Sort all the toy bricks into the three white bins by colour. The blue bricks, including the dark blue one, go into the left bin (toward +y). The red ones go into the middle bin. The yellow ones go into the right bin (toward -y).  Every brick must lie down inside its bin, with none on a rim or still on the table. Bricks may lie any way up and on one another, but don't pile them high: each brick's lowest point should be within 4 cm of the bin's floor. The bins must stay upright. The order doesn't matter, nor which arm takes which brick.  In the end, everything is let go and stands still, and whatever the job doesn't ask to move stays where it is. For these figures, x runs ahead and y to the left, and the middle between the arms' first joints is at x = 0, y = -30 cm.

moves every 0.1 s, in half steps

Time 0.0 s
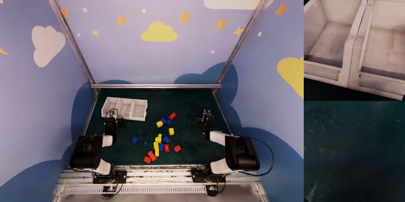C552 R598711371519562576597502474097 L429708372486546587599504514097

L503480499497502501466
L507460500496502502466
L513444501492506505484
L519434507490510508500
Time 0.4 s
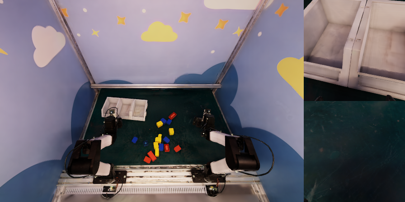C552 R598711371519562576597502474097 L430703372486548586599505513063

L529448502484514511500
L536464492475516513500
L547476485470518514500
L553474483469518516500
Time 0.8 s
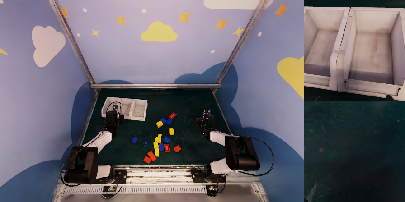C552 R598711371519562576597502474097 L437696373492556582599510503063

L562476484468520518500
L568480481467522519500
L572488479467524519500
L573498477464526520500
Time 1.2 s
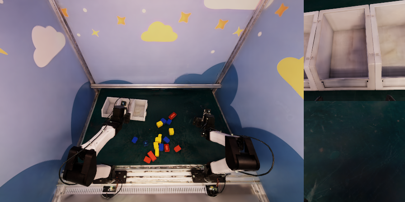C552 R598711371519562576597502474097 L451691372499566575598516488063

L573512477462528519500
L573516477462528519500
L576516477463530517500
L578514478464532515500
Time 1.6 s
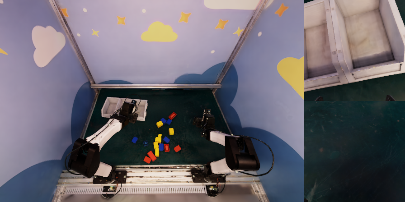C552 R598711371519562576597502474097 L464692371504577563593519470063

L580512477465534514500
L580512477466536509500
L581512475467538508500
L582514474467540508500
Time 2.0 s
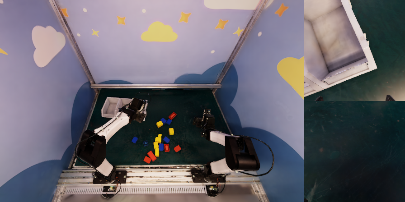C552 R598711371519562576597502474097 L478693370511586550585518451063

L585514473468542506500
L586512471469542504500
L556510474476530504500
L549508474477528502500
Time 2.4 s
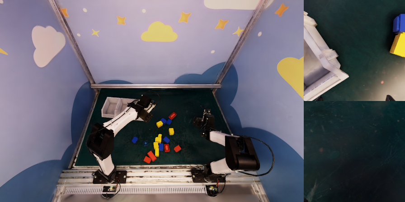C552 R598711371519562576597502474097 L491694368518591538575512435063

L546508475478526501500
L552506481481528500500
L536506480484522499500
L530506479486520500500
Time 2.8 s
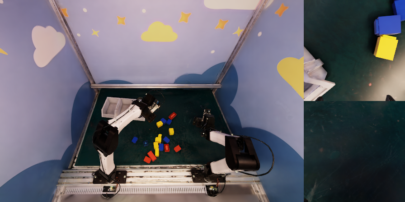C552 R598711371519562576597502474097 L498695367522593529568508427063

L526504481486518500500
L528502485488516500500
L527504484488516500500
L522504483488514500500
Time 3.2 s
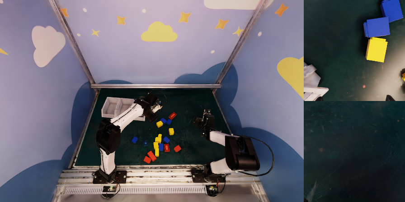C552 R598711371519562576597502474097 L502695367524594525563505422063

L521504485488514500500
L520504487489512498500
L521504485489512498500
L517504485491510499500
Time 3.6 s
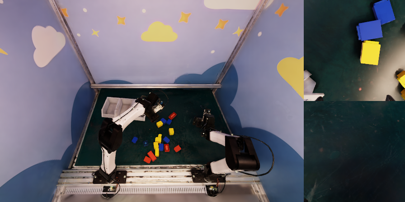C552 R598711371519562576597502474097 L504695366526594522560502420063

L510502487493508500500
L506502487494506501500
L504502490494506501500
L504502490494504501500
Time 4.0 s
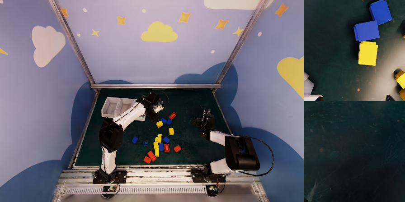C552 R598711371519562576597502474097 L505695366526594521559502419063

L504502490494504501500
L504502490494504501500
L503502492
L500502496
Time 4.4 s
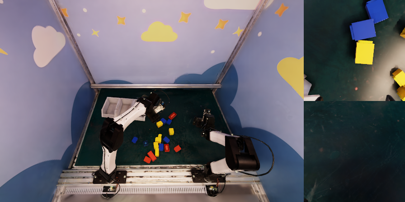C552 R598711371519562576597502474097 L505696365526595518557500418063

hold
hold
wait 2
L512520500501506498500
L525542497501510498500
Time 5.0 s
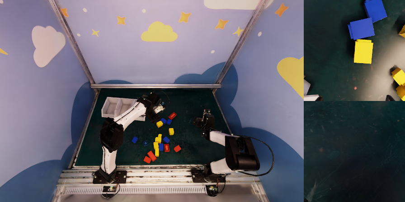C552 R598711371519562576597502474097 L506696365526595518556500417063

L534560498501514498500
L534574498500514500500
L528574504500510500500
L525566509503506499500
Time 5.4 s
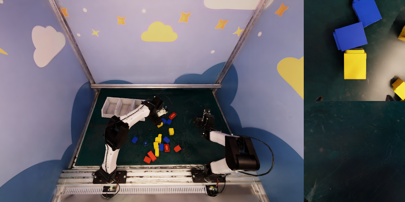C552 R598711371519562576597502474097 L511706364526595514551499414063

L518542509
L515538510
L511536509
L507536507
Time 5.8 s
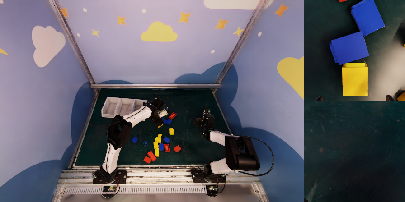C552 R598711371519562576597502474097 L513711365527595515550500413063

L505540503
L505536503
L505532503
L503528502
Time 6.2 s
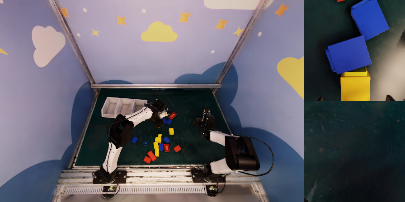C552 R598711371519562576597502474097 L515715366528595515549500413063

L502528501
L502528501
L502530501
L500526500
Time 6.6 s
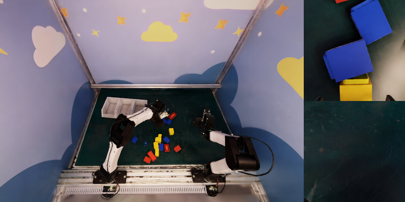C552 R598711371519562576597502474097 L515717367528595515549500413063

L498520499
L497516498
L497514498
L497512498
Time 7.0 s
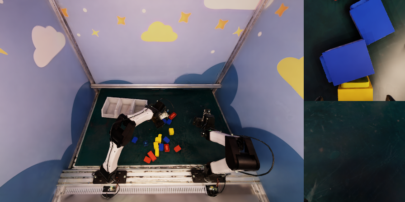C552 R598711371519562576597502474097 L515719366528595515549500413063

L498506499
hold
hold
hold
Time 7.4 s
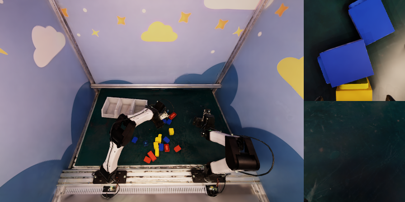C552 R598711371519562576597502474097 L516720366528595515549500413063

hold
hold
hold
L498500499500500500460
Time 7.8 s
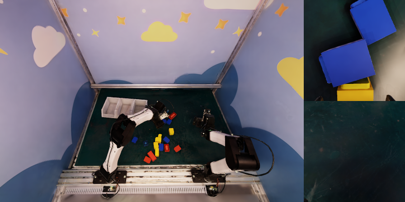C552 R598711371519562576597502474097 L515720366527595516549500413054

L498500499500500500460
L500500500500500500460
L500498500500500500469
L500498500500500500470
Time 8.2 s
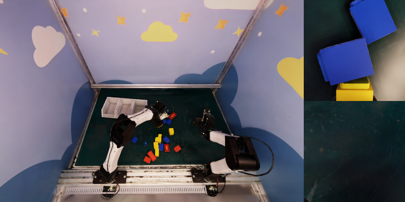C552 R598711371519562576597502474097 L515720366527595516549500413031

L500498500500500500470
L490470496
L484444492
L470404484
L463362477
L453332489504488498490
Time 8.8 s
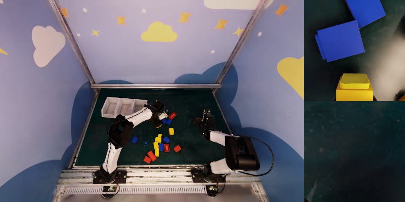C552 R598711371519562576597502474097 L512712363525596513550499413031

L464360501506490494490
L450372504504478498490
L437404510499472502490
L425408522498466503490
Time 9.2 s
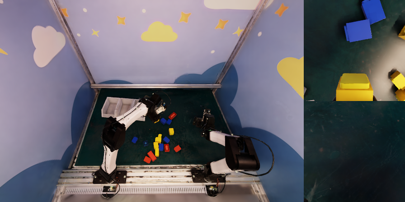C552 R598711371519562576597502474097 L506697365524596517558499419031

L420414537502464501490
L420420545504462500490
L423436548506464499490
L428446551506466499490
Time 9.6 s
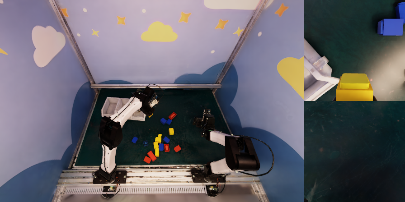C552 R598711371519562576597502474097 L495690373520596521572500431031

L432460556506466499490
L433474562504466500490
L438500565502466501490
L441518564500466500490
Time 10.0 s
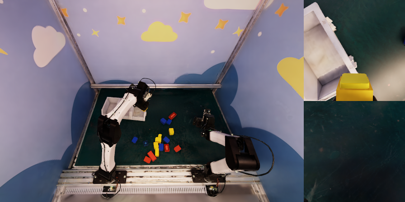C552 R598711371519562576597502474097 L485687383516595527583502445031

L459514543500476500490
L469510542506478499490
L478504547508480498490
L480508551509480496490
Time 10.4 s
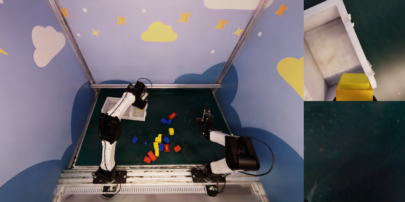C552 R598711371519562576597502474097 L480692388513595527589501454031

L481506542508484498490
L483506539508484498490
L488502535508486498490
L489504533508488498490
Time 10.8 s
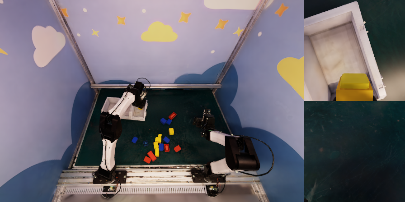C552 R598711371519562576597502474097 L478695392511595529592502460031

L488506530507488497490
L486504529507488497490
L487502528506490499490
L489506526506490499490
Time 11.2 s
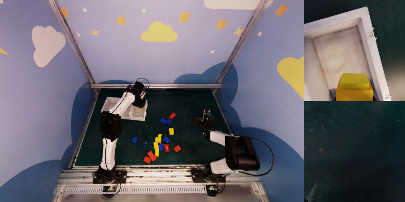C552 R598711371519562576597502474097 L477697394510595530593501464031

L489506526506490499490
L491498522506492499490
L491494518506494499490
L490492515506496499490
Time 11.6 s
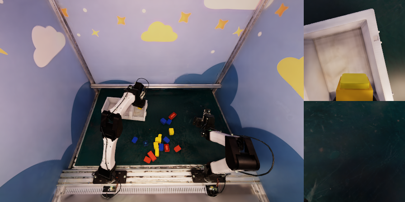C552 R598711371519562576597502474097 L477698395510595531594501466031

L493490515506498499490
L492492514
L493492512
L494492510
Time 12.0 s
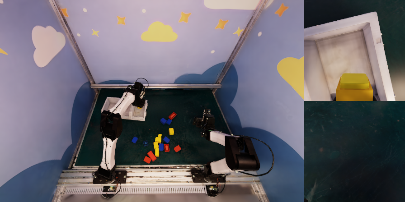C552 R598711371519562576597502474097 L476698396510594532594501467031

L497494508
L500494507
L501494506
L501496503
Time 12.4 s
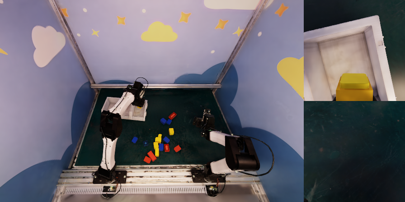C552 R598711371519562576597502474097 L476697397510594533595501467031

hold
hold
hold
L494518513500492500490
L489536526503484499490
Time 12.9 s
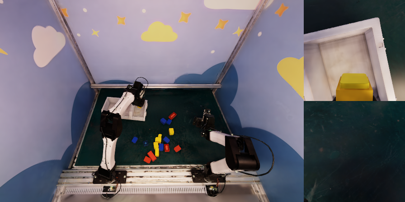C552 R598711371519562576597502474097 L476698398510594533595501468031

L489554536503478499490
L490566539504474498490
L494548525504480498490
L498546522504480498490
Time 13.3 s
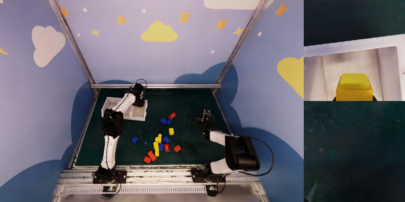C552 R598711371519562576597502474097 L475706403507593536598502478031

L497542520504480498490
L499546521504480498490
L498540511501484498490
L499536506498488499490
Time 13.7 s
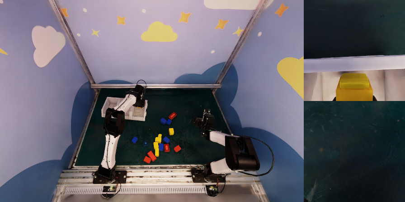C552 R598711371519562576597502474097 L474711406505592538599501486031

L500532504498492499490
L501530506500494500490
L501530506
L500526504500494500490
